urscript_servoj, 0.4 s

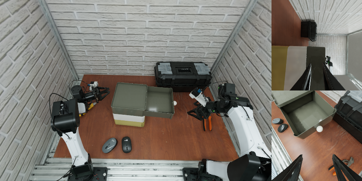R joints -10 73 71 -66 -35 -54, 285 -260 239, 41 51 -76, 77 -64 -2, 72. L joints 14 116 57 57 78 -89, 447 243 185, 42 -91 -1, 3 1 100, 30. Camera -122 59 880, 64 0 -77, 1 -100 1
servoj([-0.1732, 1.2749, 1.2423, -1.1520, -0.6095, -0.9349]) # right
rq_move(54) # right
servoj([0.2382, 2.0271, 0.9951, 0.9954, 1.3688, -1.5616]) # left
rq_move(171) # left

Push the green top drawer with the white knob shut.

servoj([-0.1887, 1.8869, 1.4914, -1.3796, -1.1699, -1.8414]) # right
rq_move(53) # right
rq_move(172) # left
